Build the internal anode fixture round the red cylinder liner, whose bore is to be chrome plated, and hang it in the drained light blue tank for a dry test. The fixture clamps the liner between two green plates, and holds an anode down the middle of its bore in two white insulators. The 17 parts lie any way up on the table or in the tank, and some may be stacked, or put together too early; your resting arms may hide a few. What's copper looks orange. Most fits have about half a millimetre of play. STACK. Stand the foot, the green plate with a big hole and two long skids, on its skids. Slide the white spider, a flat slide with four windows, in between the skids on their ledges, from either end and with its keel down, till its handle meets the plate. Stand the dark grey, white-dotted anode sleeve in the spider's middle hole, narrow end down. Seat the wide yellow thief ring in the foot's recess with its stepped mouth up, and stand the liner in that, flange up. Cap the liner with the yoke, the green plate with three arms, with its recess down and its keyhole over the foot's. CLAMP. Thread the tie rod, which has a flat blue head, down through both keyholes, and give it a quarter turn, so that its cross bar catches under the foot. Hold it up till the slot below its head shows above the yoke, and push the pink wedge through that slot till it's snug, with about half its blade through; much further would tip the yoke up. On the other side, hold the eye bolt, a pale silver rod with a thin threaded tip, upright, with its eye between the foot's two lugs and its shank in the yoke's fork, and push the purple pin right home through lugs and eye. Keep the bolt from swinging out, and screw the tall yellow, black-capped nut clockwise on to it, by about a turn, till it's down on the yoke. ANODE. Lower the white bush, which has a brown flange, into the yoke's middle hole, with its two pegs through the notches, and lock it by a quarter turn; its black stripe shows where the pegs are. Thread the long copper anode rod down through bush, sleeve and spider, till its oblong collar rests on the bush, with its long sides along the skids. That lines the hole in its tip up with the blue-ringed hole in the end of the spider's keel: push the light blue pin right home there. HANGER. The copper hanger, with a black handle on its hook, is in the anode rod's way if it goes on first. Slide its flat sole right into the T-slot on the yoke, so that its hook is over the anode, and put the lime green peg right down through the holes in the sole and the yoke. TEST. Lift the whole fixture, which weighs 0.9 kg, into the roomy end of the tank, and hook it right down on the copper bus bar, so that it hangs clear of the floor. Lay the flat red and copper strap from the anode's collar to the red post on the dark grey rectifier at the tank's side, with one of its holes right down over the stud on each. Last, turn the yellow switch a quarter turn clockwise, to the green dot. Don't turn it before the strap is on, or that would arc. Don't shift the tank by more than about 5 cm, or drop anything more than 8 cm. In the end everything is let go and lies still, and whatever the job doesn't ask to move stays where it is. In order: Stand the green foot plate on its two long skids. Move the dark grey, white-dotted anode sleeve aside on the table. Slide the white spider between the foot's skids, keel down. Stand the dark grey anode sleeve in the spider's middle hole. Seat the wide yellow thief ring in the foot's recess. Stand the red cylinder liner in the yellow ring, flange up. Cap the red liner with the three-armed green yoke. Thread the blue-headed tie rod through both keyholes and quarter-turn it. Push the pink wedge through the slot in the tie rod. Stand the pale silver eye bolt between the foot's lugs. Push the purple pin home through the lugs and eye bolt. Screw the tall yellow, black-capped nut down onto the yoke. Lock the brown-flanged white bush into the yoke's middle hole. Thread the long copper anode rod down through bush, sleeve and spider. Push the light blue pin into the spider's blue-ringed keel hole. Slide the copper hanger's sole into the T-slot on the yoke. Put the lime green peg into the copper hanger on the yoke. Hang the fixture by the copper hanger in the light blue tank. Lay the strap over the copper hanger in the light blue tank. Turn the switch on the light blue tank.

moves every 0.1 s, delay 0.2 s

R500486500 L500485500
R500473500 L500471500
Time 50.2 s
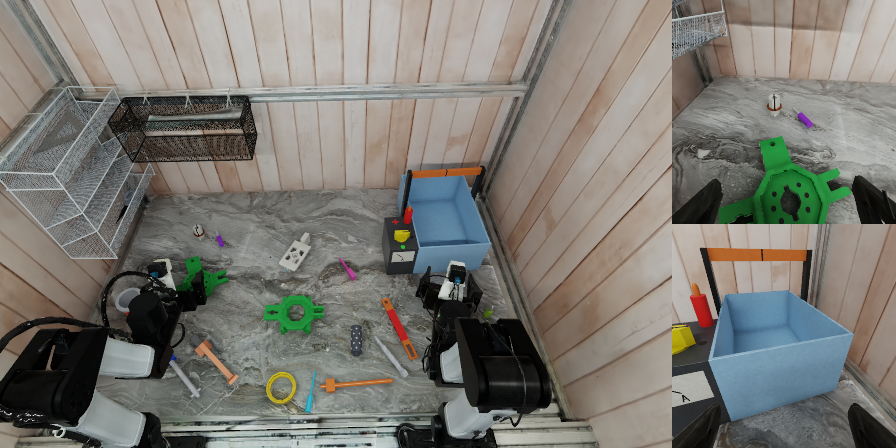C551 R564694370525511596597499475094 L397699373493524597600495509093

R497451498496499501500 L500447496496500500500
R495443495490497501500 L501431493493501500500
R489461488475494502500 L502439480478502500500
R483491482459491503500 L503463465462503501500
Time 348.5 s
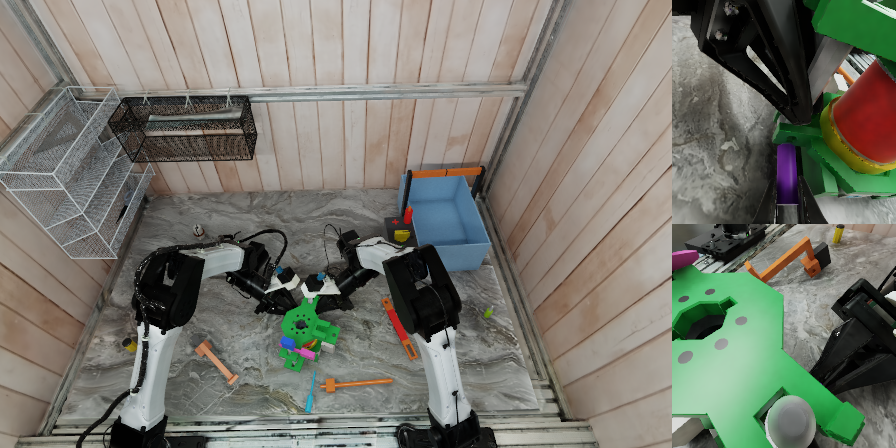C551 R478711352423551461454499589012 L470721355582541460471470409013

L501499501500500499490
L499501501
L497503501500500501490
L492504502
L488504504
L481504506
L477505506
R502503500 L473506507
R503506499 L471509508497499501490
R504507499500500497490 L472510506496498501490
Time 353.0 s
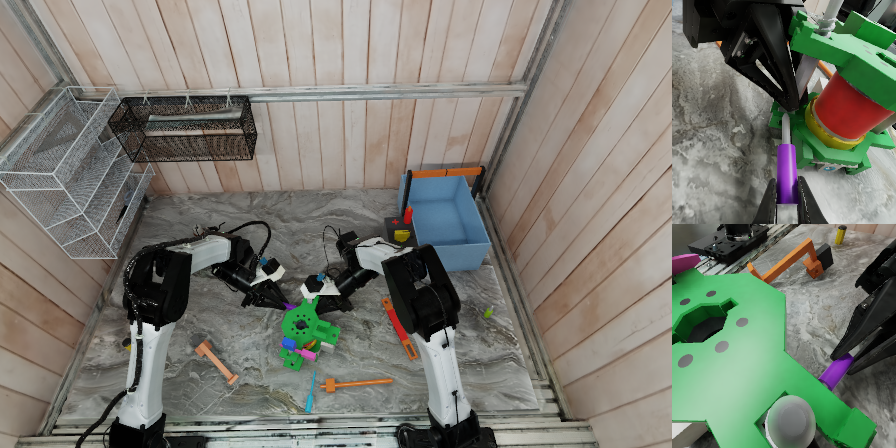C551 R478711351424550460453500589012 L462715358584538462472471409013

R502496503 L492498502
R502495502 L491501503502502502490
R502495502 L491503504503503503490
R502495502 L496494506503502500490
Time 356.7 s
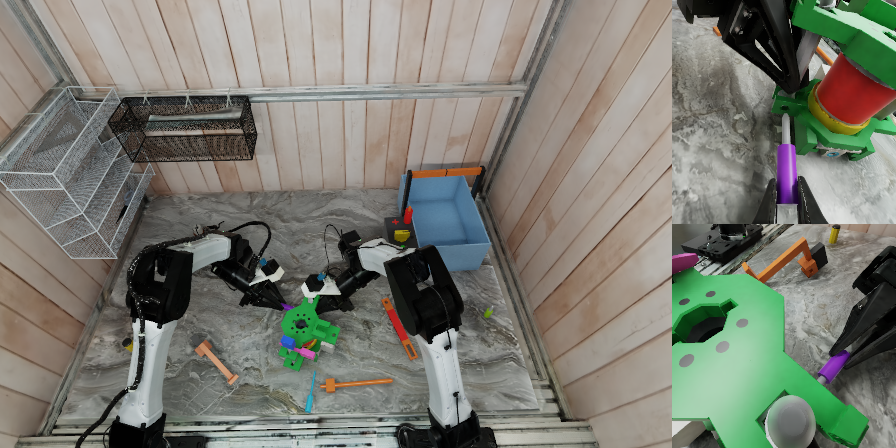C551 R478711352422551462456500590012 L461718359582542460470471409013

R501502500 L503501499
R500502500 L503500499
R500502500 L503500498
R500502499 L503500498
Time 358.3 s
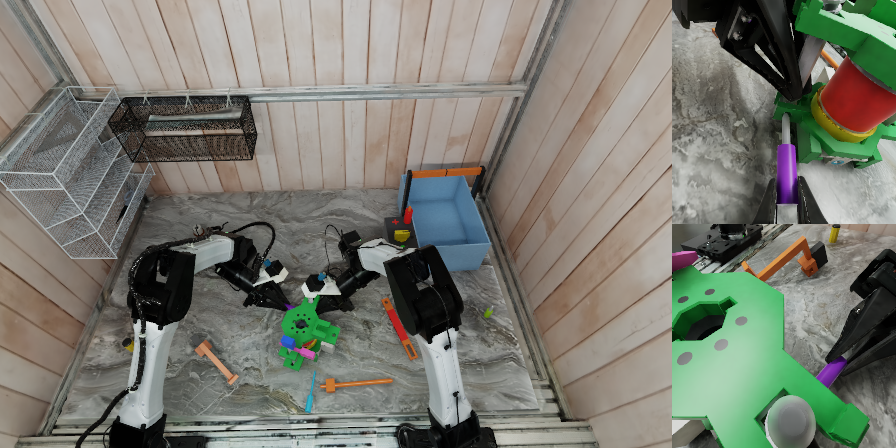C551 R478711352422551462456500590012 L463718358581542460470471409013

hold
hold
hold
L500499499
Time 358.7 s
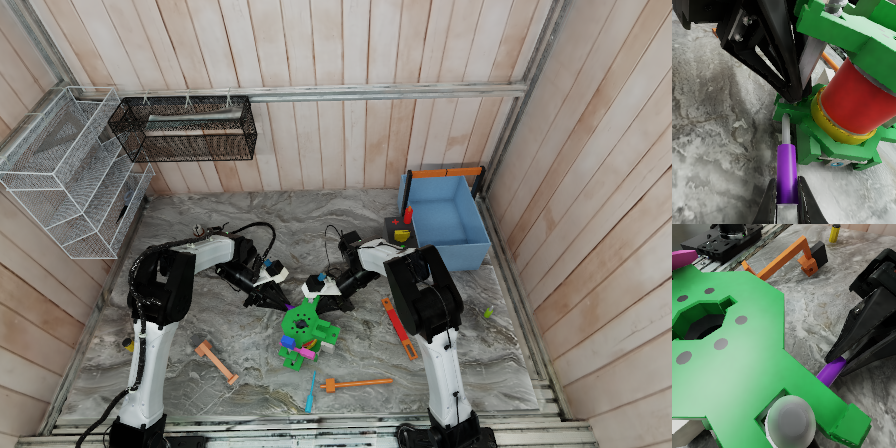C551 R478711352422551462456499590012 L463718358582542460471470409013

L500498498
L501498498
L501498499
L502498499
L502499499
L502499499
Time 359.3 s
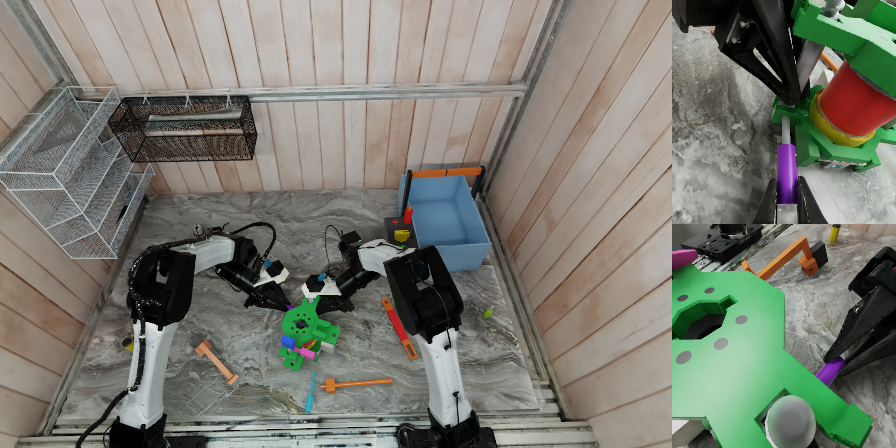C551 R478711352422551462456499590012 L464718358582542460471471409013

L502499499
L502499499
L503499498
L503499498
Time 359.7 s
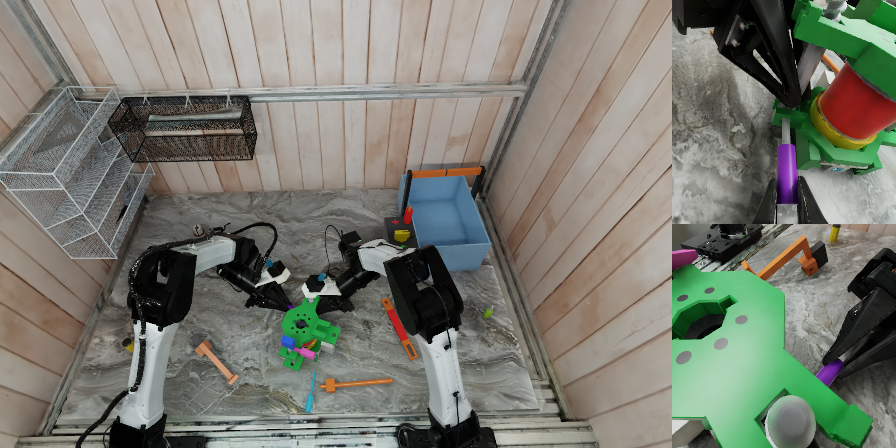C551 R478711352422551462456500590012 L464718358582542460471471409013

L504499498
L505499498
L506499498
L507499497
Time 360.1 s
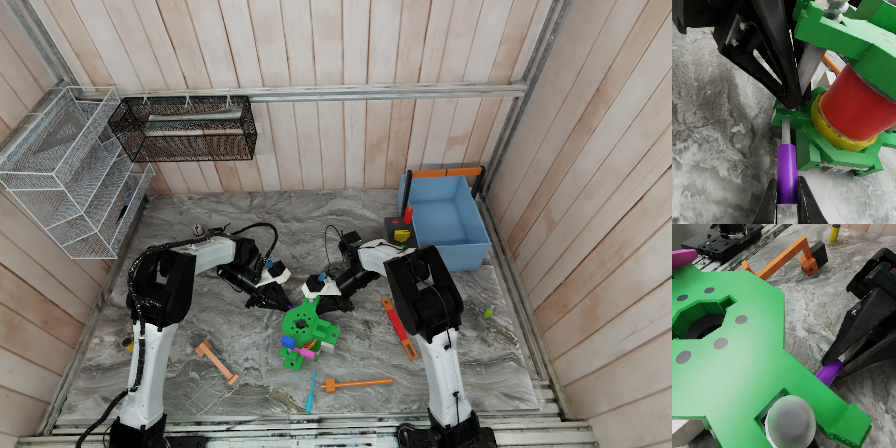C551 R478711352422551462456500590012 L464718357582542461471470409013

L508499497
L508499497
L509499497
L510499497
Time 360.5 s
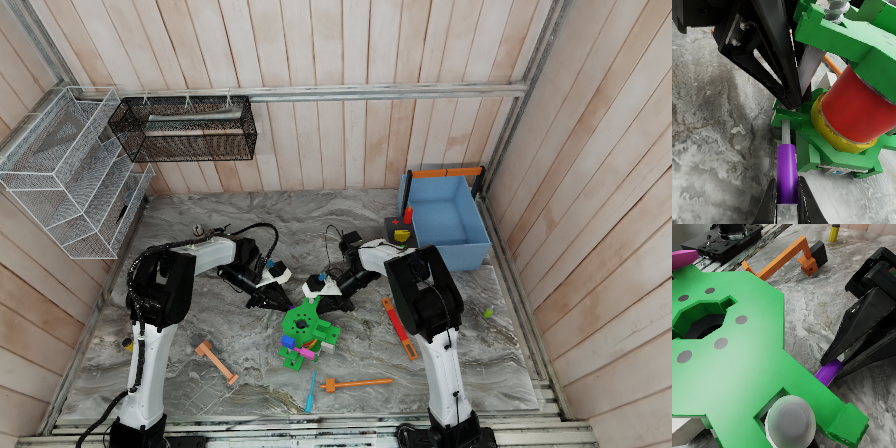C551 R478711352422551462456500590012 L465718357582542461472470409013

L510499496
L511499496
L511499496
L513499496
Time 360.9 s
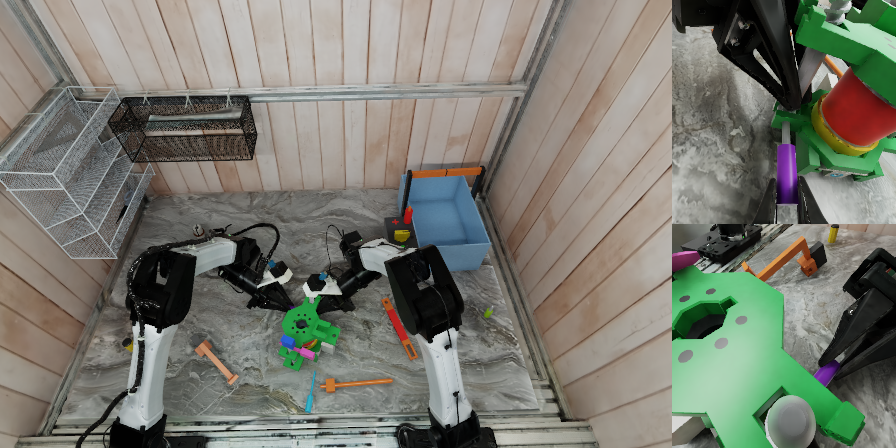C551 R479711352422550462457500590012 L465718357582543461473469409013

L500500500500500500490
hold
hold
hold
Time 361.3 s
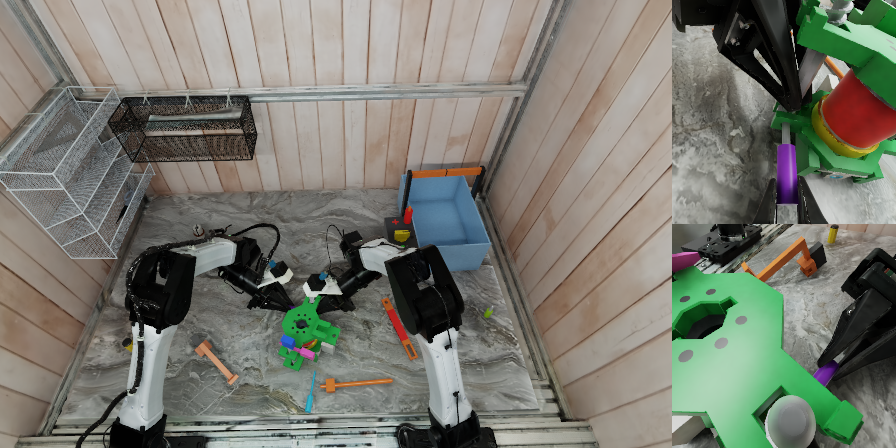C551 R479711352422550462457500590012 L466717357582543461473469409013

R500499500 L499501501500503499490
R500498500500500500490 L498501502499506497490
L498501502498505497490
L499502500497503497490
L500500498497501498490
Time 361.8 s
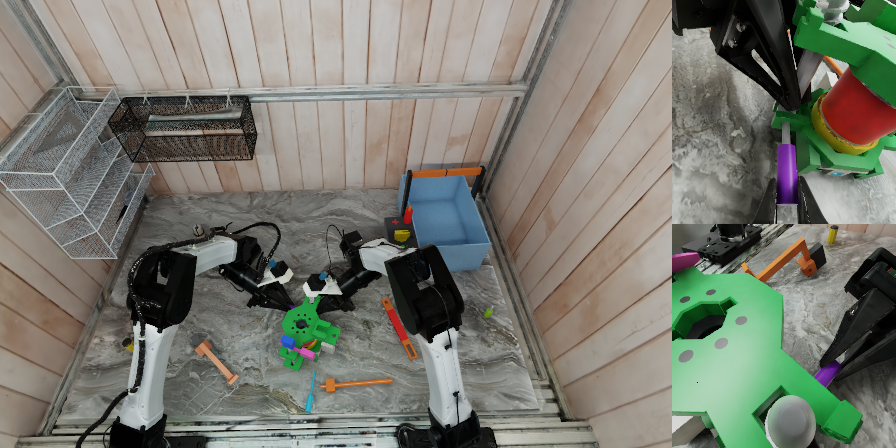C551 R479711352422550462457500590012 L466717357580544459470471409013

L501498498496500498490
L501498497495500499490
L501499497495499499490
L502500496495499499490
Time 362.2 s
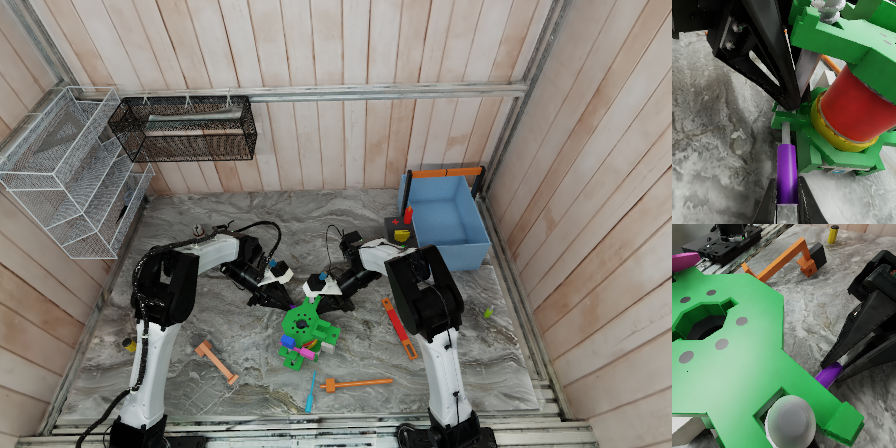C551 R479711352422550462457500590012 L466717358580543458468472409013

L503501496495499499490
L504501496495499499490
L506502497495499499490
L507501497495500499490
L507500498496500498490
L508499498496500498490
L509498497496500498490
L509498496496500498490
L510498495496500498490
L510499494496500498490
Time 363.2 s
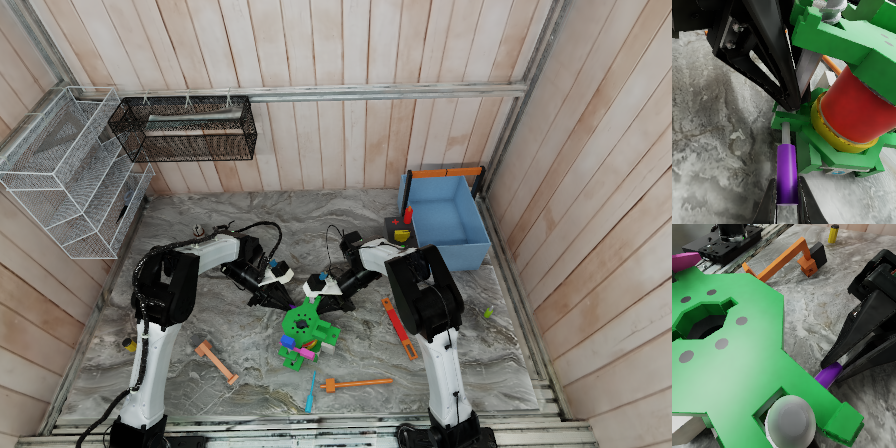C551 R479711352422550462457501590012 L466717357580543458468472410013

L510499494497499498490
L511500494497499498490
L509501495497500498490
L507500497
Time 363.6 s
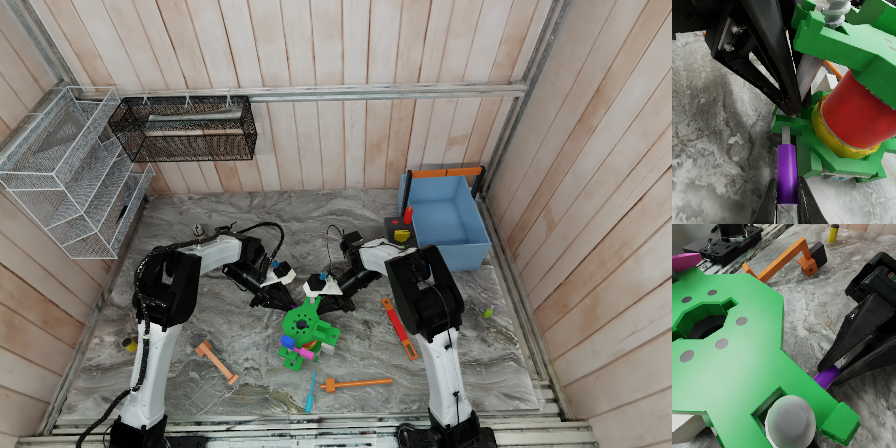C551 R479711352422550462457501590012 L468718357580542458468470410013

L507500499
L507499499
L507498499
L506498499
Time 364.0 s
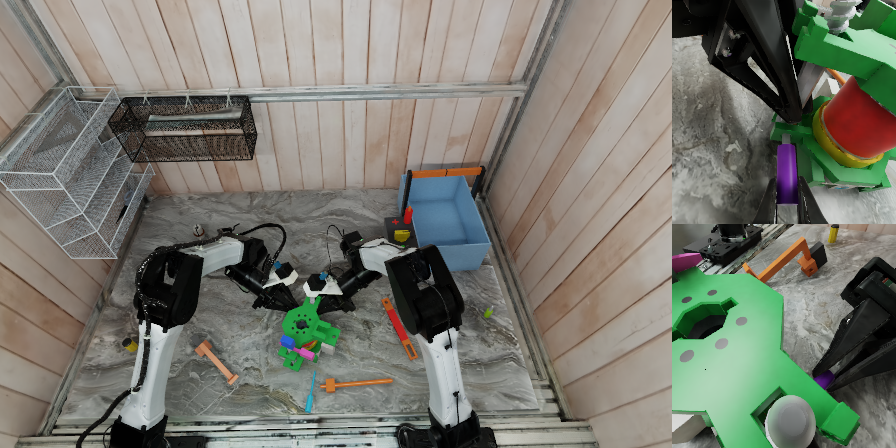C551 R479711352422550462457502590012 L469718356580541457468470410013

L506497498
L505498498
L505499498
L504499498
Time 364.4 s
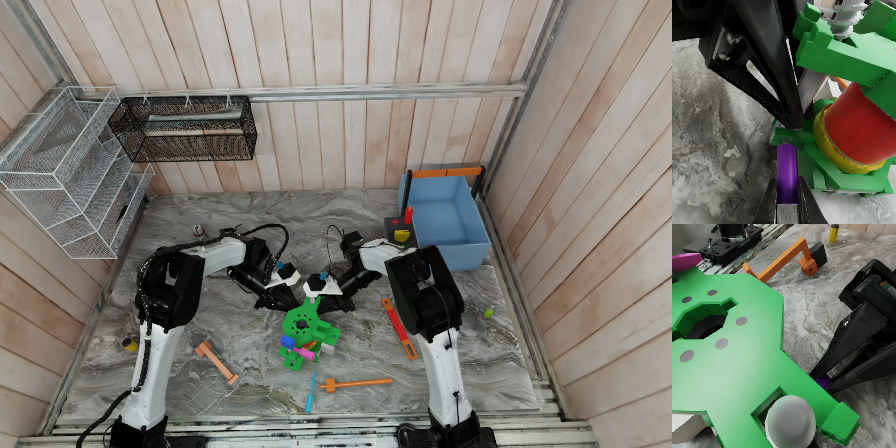C551 R479711352422550462457502590012 L470718356580541457467470410013

L503499499
L502499499
L502499499
L501499499
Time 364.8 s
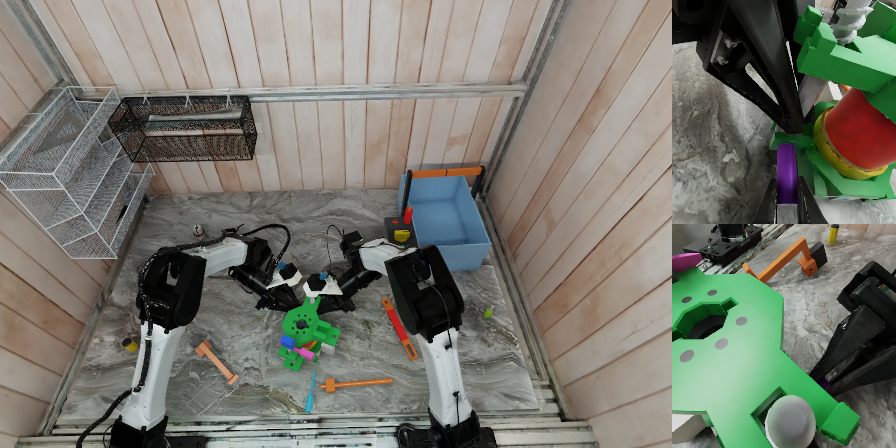C551 R479711352422550462457502590012 L471718355580541457467470410013

L501499499
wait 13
R502500500 L499499500500500500514
R504500499 L497499501500500500512
R504500498 L497500501500500500510
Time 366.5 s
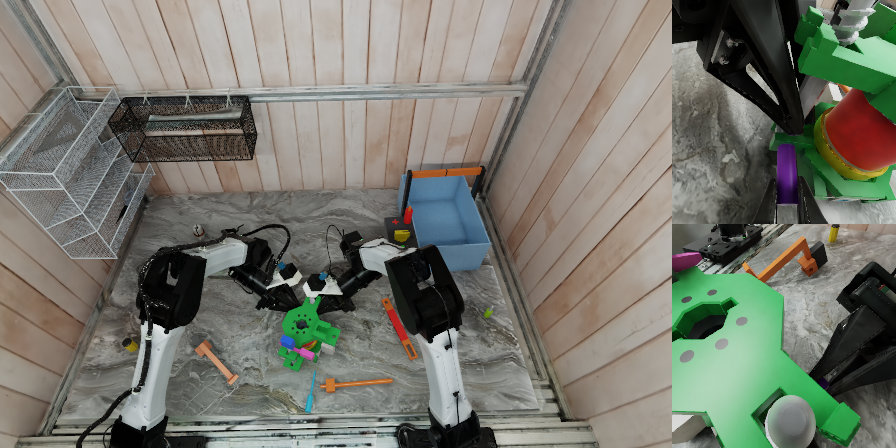C551 R479711352422550462457501590012 L471718355580541457467469411014

R505500497 L494504502502501503500
R505500497 L493507503503502504500
R505500497 L493508503504502504500
R505501497 L491507505505502504500
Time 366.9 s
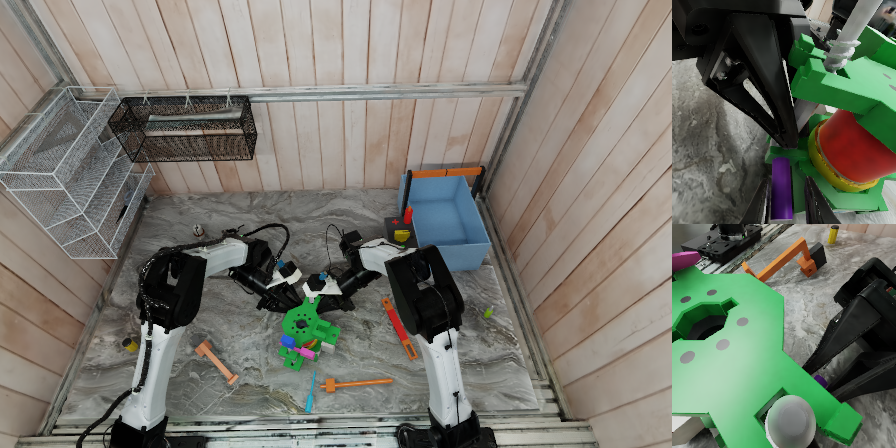C551 R479711352422550463456499590012 L472715355582536456468467411024

R504501497499501499490 L488507507505502504500
R503501497 L485504509504502504500
R502501497500500498490 L482503510503502505500
R503501497 L481506509503501506500
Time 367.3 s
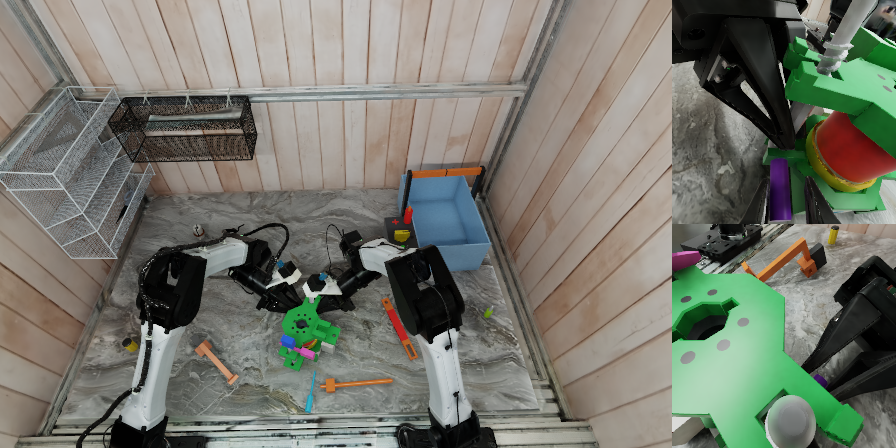C551 R479711352422550463456498590012 L472714355582536456466468411024

R503501498 L481511506502501506500
R502501498 L482514503501502507500
R502501498499501498490 L483513504501503507500
R502501498 L483513505502503507500
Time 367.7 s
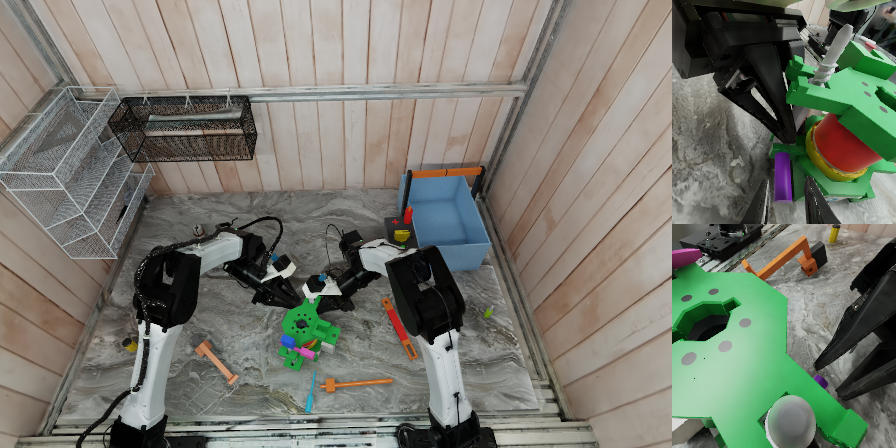C551 R479711352422551463456497590012 L470711357583535458467470410024

R502501498 L482515505502503507500
R502501498 L481518503501503508500
R502501498 L483520502500503508500
R501501498 L486521501500503508500
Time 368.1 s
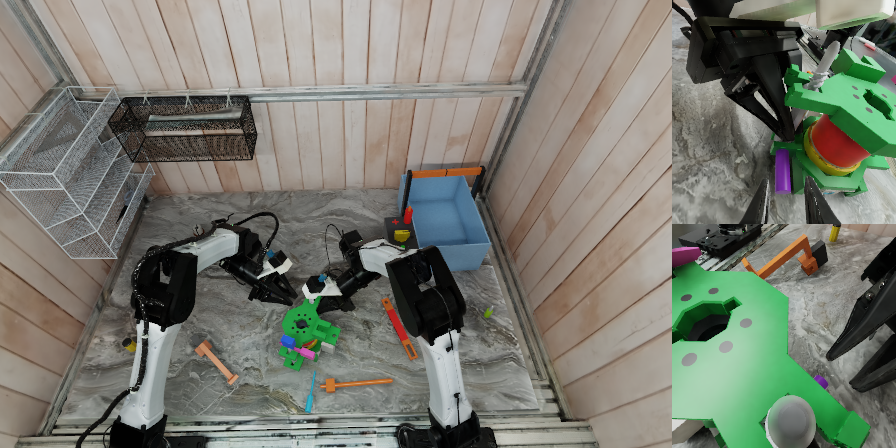C551 R479711352423552464456497590012 L468709359584535458467471410024

R501501498 L488522500500503508500
R501501498 L488522500501503508500
R501501498 L488522500501503508500
R501501498 L489522500501503508500
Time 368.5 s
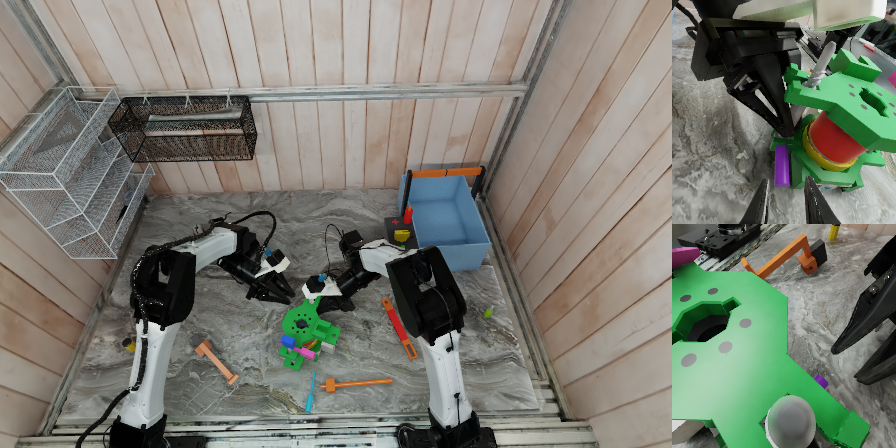C551 R479711352423552464456497590012 L467708359584535458468471410024

R501501498 L490520500501503507500
R501501498 L492514500501503505500
R501501498 L495508500502502503500
R501501498 L498502500
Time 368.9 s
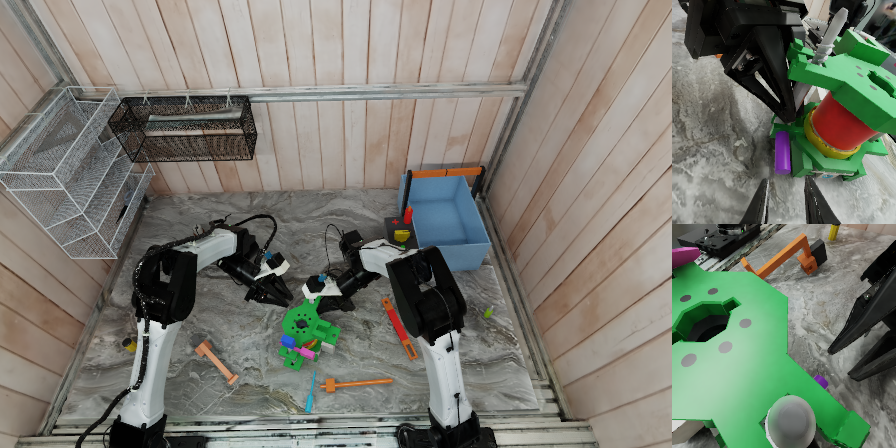C551 R479711352423552464456497590012 L465713359582538457468469411024

R501501498
R501501498
R501501498 L501498500
R501501498 L501498500
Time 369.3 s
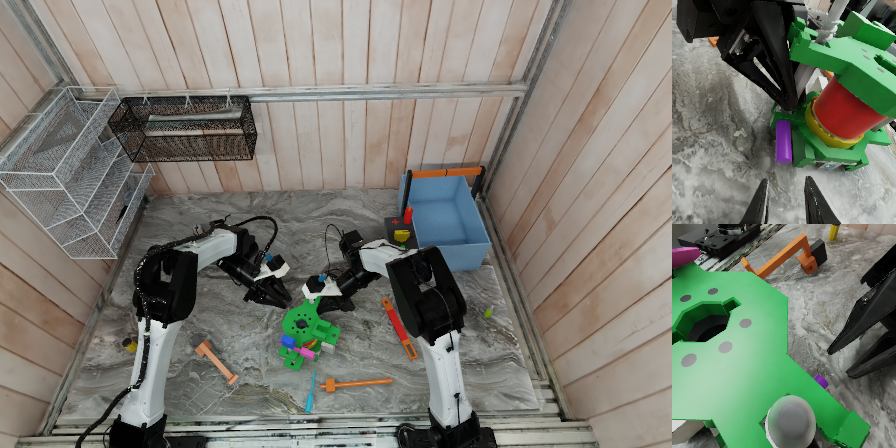C551 R479711352423552464456497590012 L464714359580541456467469411024

R500501498 L501498500
L501498500
L501498500
L501498500
L501498500
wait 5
L500498500
L500498500
R500500500500500500521 L501498500500500500521
R500500500500500500521 L501498500500500500521
R500500500500500500517 L500498501500500500511
R499499503 L501498501
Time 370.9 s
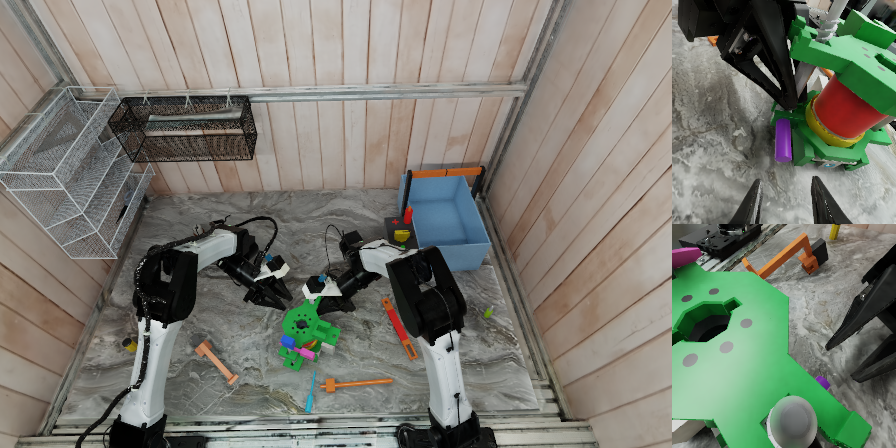C551 R479711351423552463457499590022 L464715359580541456467469411039

R499499504503500501500 L501498500
R499499504503500501500 L500498501
R498499504503500501500 L500498501
R498499504 L500498501
R499499503 L500498501
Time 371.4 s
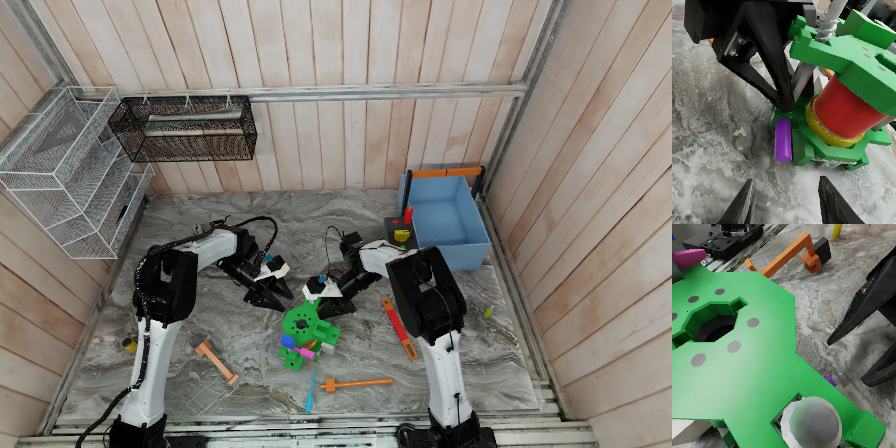C551 R479711351423552463457501590031 L464715359580541456467469411044

R499499502 L500498501
R503497503 L487497504501497503500
R506495504 L474496507502495506500
R509493504 L452494510504490511500
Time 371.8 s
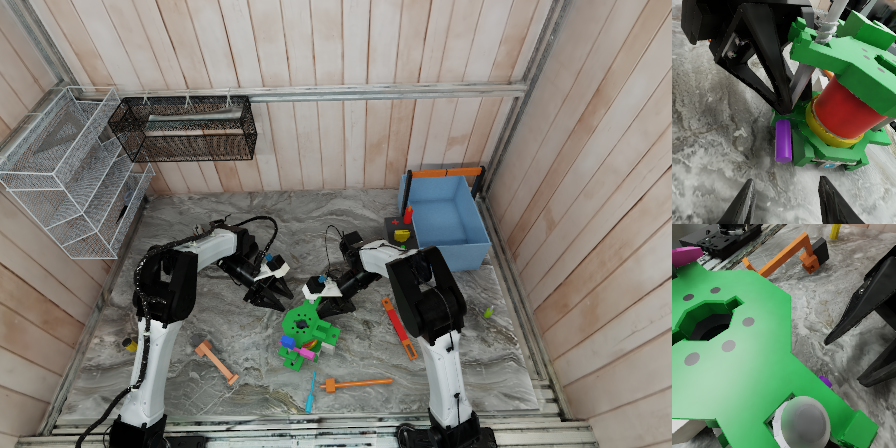C551 R479711351423552464457499590031 L464714359580541456467469411044

R511491505 L436495512506487515500
R512490507 L425498510507485519500
R512490507 L422502508507484522500
R512490505 L421507501505483524500
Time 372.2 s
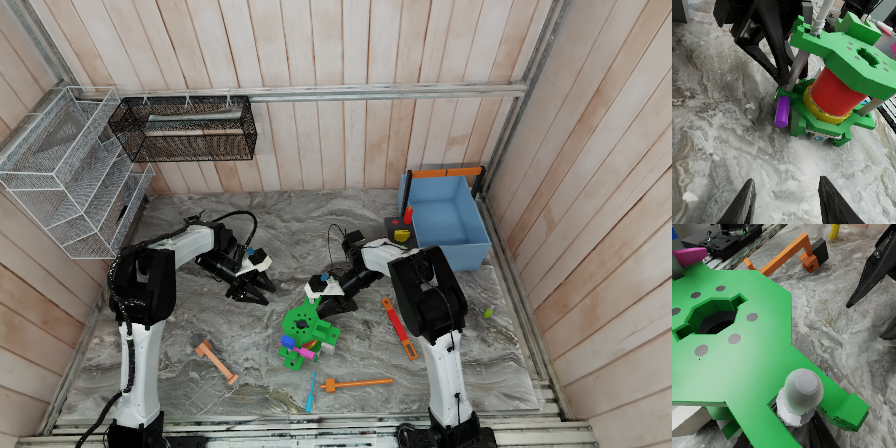C551 R481710352423552464457499590031 L450709362582548467480470407044

R512490504 L421509497504482525500
R513491504 L420511492502481526500
R513491504 L419511489502479526500
R509494502 L419512483501478527500
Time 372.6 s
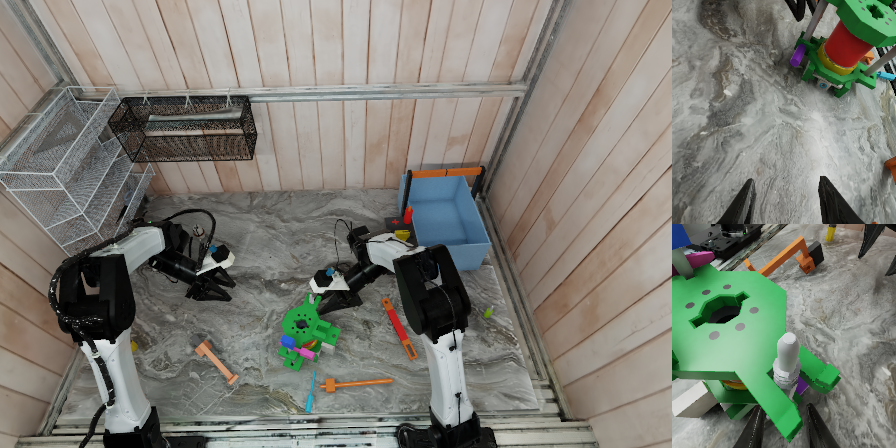C551 R484708354423552464457498590031 L425706363576564487506473404044

R506497500 L420512479500477527500
R504498499 L421513474499475527500
R503499499 L422513470498474527500
R503499500 L425514465496473527500
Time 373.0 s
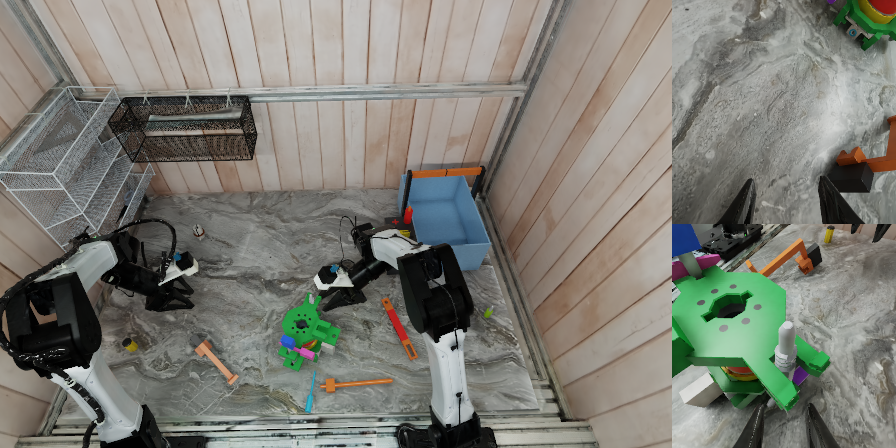C551 R486706355423552464457497590031 L402705356561579506536479409044

R503499501 L428513464496472527500
R502499501 L436514464496474525500
R502501501 L443514465495476523500
R501502499 L454518474496481518500
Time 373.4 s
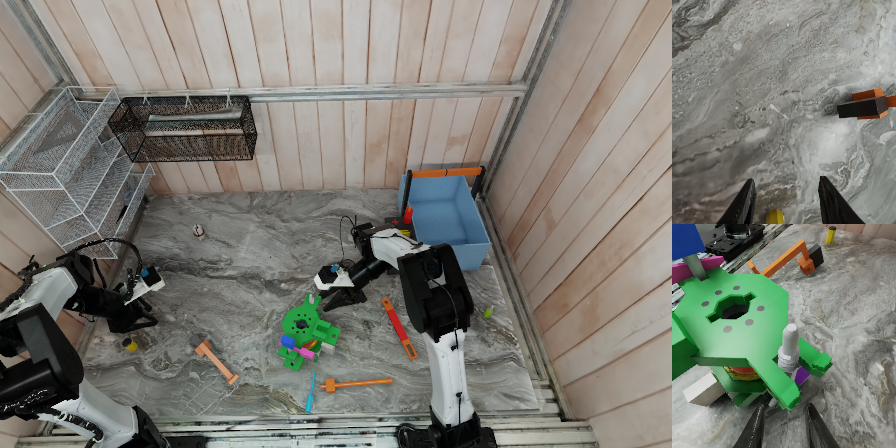C551 R486706355423552464456497590031 L381706344539590518564488424044

R501503499 L463521480496485515500
R500503499 L474520489497491511500
R500503500 L482514496498494509500
R500503500 L485509500499497507500
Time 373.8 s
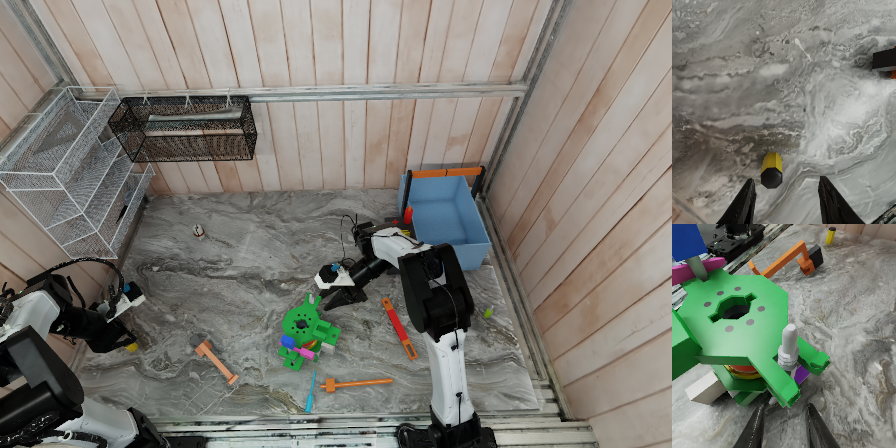C551 R486705355423553464456497590031 L371708335523595521578495438044

R500503500 L487507501499498506500
R500503500 L489507500499498506500
R500502500 L489507500499498506500
R500502500 L491507499499498504500
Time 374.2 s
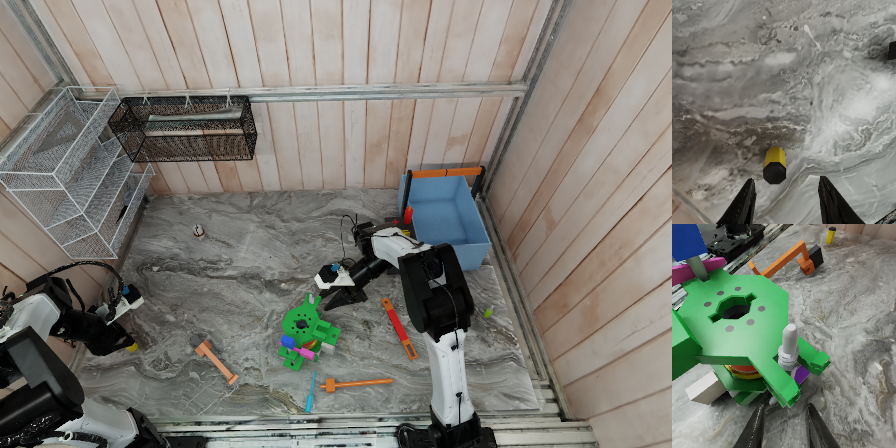C551 R486705355423553464456497590031 L369710335520596521580497440044

R500502500 L494505499499499503500
R500502500 L497503499
L499502499
L501502499
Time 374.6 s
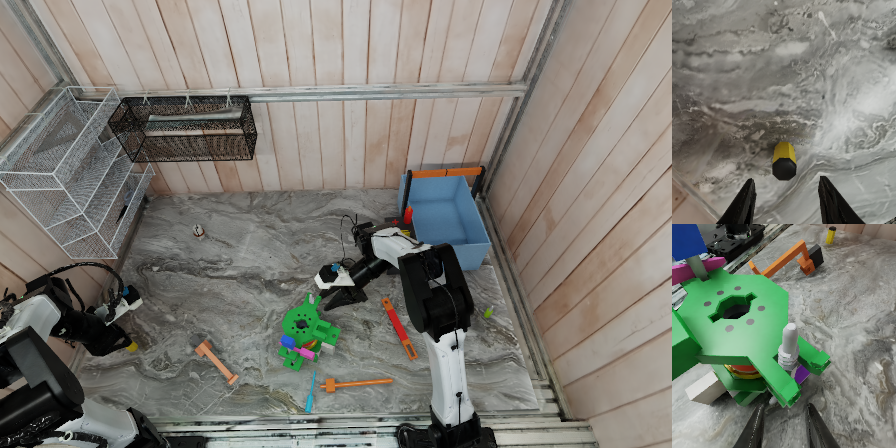C551 R486705355423553464456498590031 L367711335515597521580500441044

hold
hold
L501508500500502499500
L500515500500504499500
L500521500500504499500
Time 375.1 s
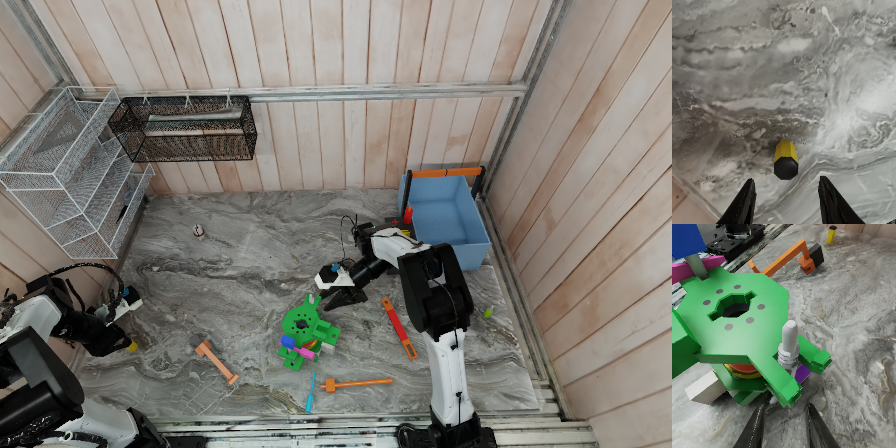C551 R486706355423553464456498590031 L366711334514597520581501441044

L500522501500503499500
L499518503
L499515504
L499509504
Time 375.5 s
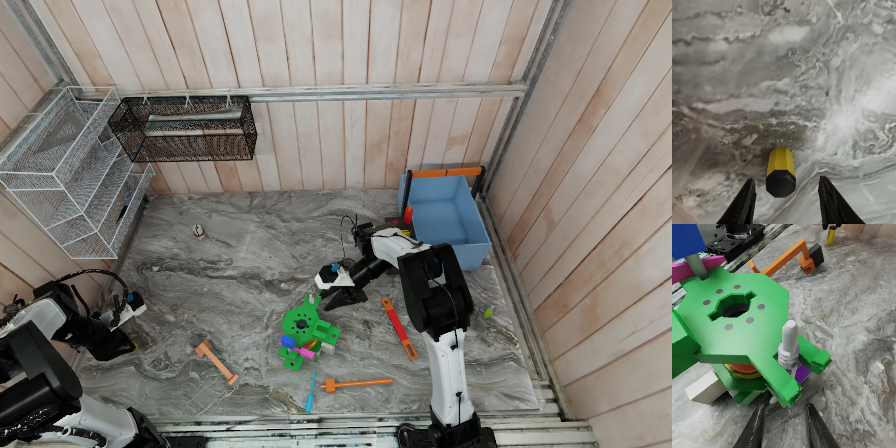C551 R486706355423553464456498590031 L367717333516597519580499440044

L499506503
L500503502
L500502502
L501502501
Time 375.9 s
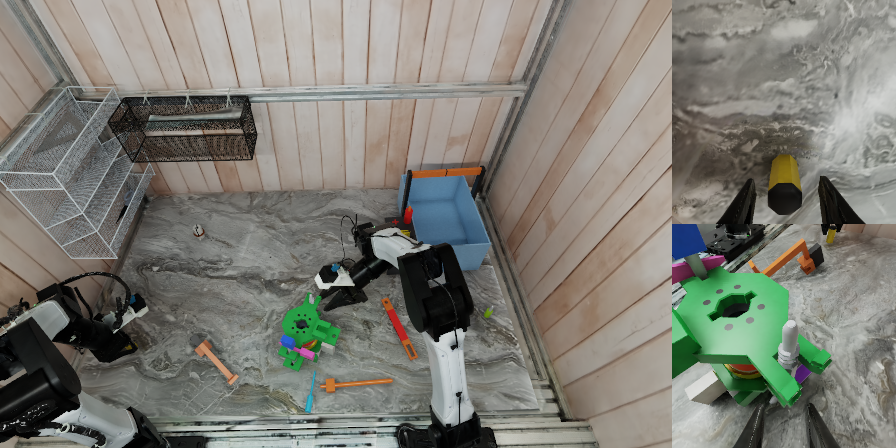C551 R486706355423553464456498590031 L366719334515597520580500440045

L501502500
L501502500
hold
hold
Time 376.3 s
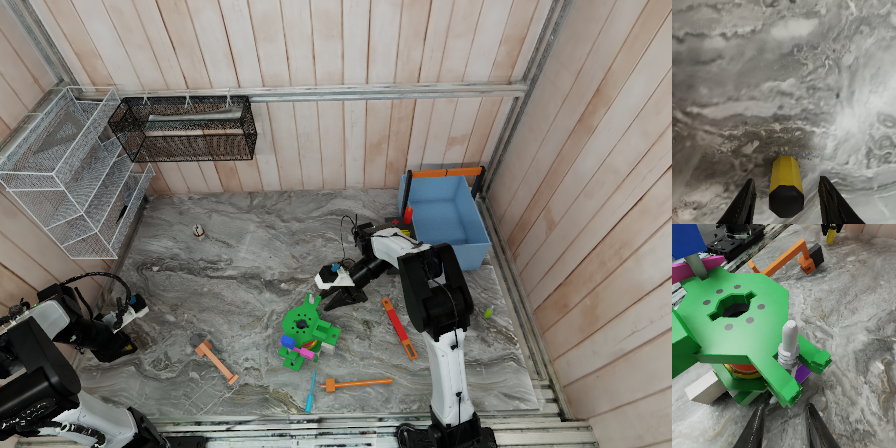C551 R486706355423553464456498590031 L366720334515597519579500439045

hold
hold
hold
hold
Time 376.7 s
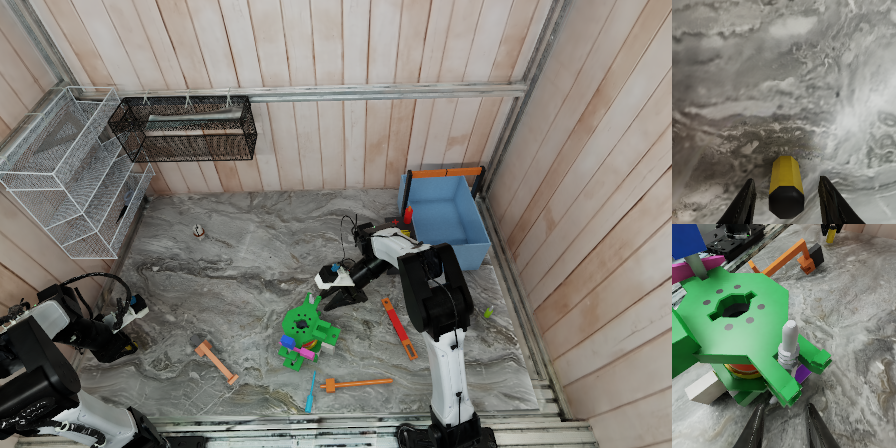C551 R486706355423553464456498590031 L366720334515597519579500438045

hold
L501500501500500500460
L501500501500500500460
L500500501500500500476
L500500500500500500480
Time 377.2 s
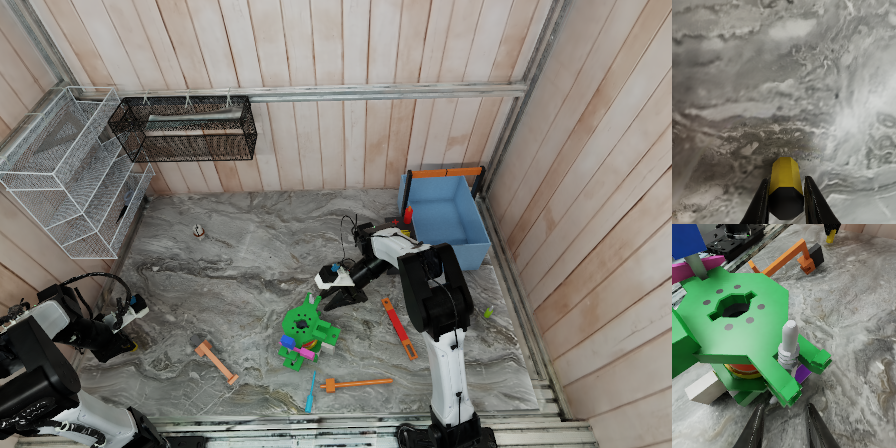C551 R486706355423553464456498590031 L366720334515597520579500438022

L500499500500500500480
L500499501500500500480
L500499501
L500499500
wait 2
R503498502499500500470
R506495503499500500470
R508493504499501499488
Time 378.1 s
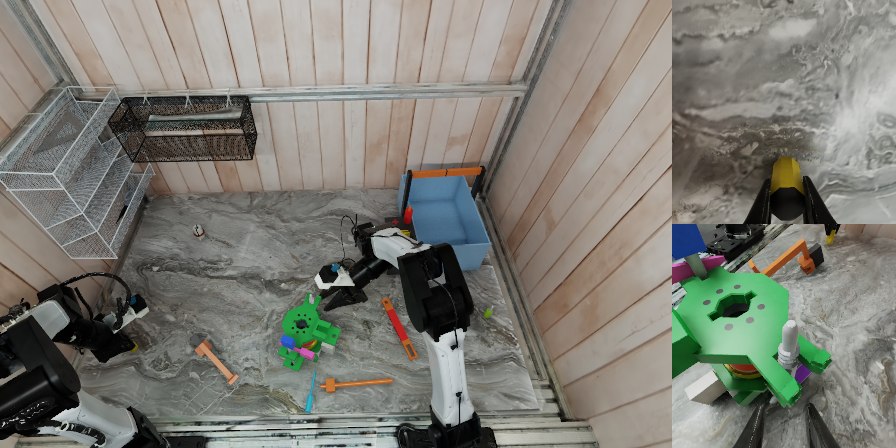C551 R486706355423553464456498590022 L366720334516597520579500438021

R510493502 L501499500
R510493500
R510491501498500499500
R510491501497500499500
